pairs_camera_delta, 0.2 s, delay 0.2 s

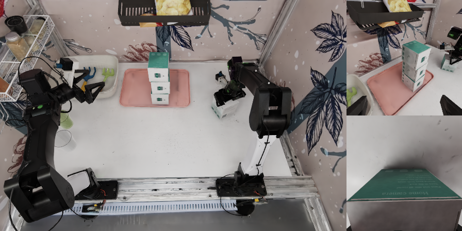R 257 -69 967, -5 43 90, 90 -37 22, 81. L -292 -135 725, 66 -52 54, 74 56 -37, 88. Camera 867, 1 -53 -85

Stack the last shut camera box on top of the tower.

R: position x=-6 y=-23 z=-43 rotation rx=+1.8 ry=-0.1 rz=+1.7 grip=-7 | L: position x=+0 y=+0 z=+0 grip=+1
